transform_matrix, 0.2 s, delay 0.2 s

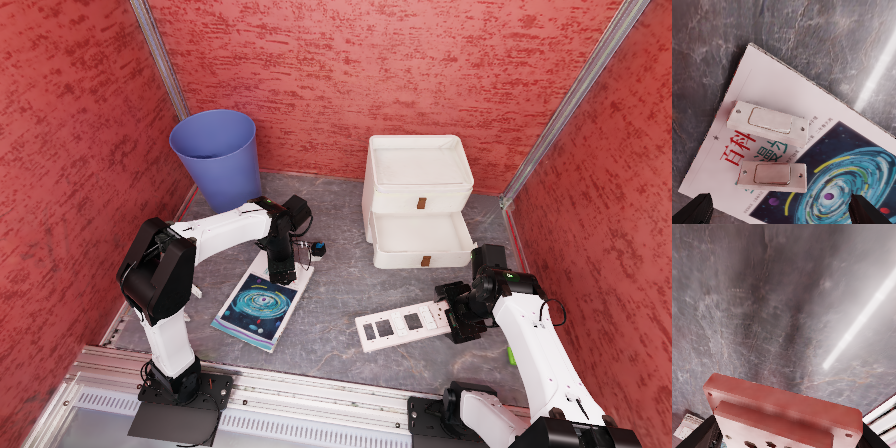R 191 -274 127, 17 21 -96, -92 -31 -23, 70. L 304 133 81, 5 0 -100, -96 -28 -5, 79. Camera -114 -32 821, 62 4 -78, 10 -99 2
right matrix: 0.350 -0.921 0.170 0.191 -0.927 -0.314 0.205 -0.274 -0.136 -0.229 -0.964 0.127; gripper: 0.070
left matrix: 0.278 -0.959 0.053 0.304 -0.960 -0.279 -0.001 0.133 0.015 -0.050 -0.999 0.081; gripper: 0.079

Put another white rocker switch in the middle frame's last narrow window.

right matrix: 0.350 -0.921 0.171 0.191 -0.927 -0.314 0.205 -0.274 -0.135 -0.230 -0.964 0.127; gripper: 0.054
left matrix: 0.264 -0.964 -0.020 0.310 -0.964 -0.264 0.036 0.147 -0.040 0.010 -0.999 0.076
